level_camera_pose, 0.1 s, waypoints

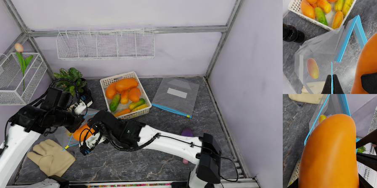R -204 624 332, -68 57 47, -47 -82 32, 69. L -268 615 360, 21 86 47, 75 17 -64, 1. Camera 875, 0 77 63, 100 1 0
R449656333432557547453418532069 L433654340521586547575517436001

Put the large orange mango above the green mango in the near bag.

R444666336432558545451419532065 L433654340520586548575518437000
